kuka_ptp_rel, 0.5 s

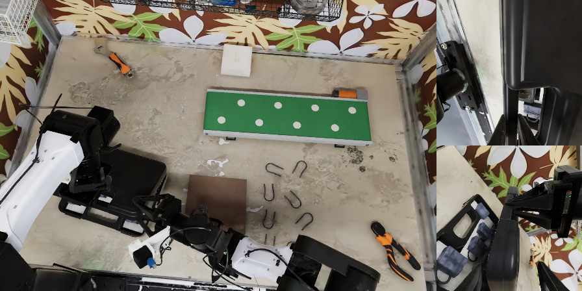R joints 67 112 46 56 -3 -63, 184 174 135, 32 93 -17, 51 -2 86, 60. L joints -11 91 71 -89 -6 -89, 196 290 139, -32 17 -93, 91 -20 -35, 15. Camera 62 -3 875, 37 2 -93, 8 -100 1

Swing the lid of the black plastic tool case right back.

R: PTP_REL {A1 0.15, A2 2.41, A3 3.66, A4 -1.59, A5 0.05, A6 0.08}
R: GRIP(47.1)
L: PTP_REL {A1 0.00, A2 -0.05, A3 -0.02, A4 0.03, A5 0.00, A6 0.00}
L: GRIP(11.7)
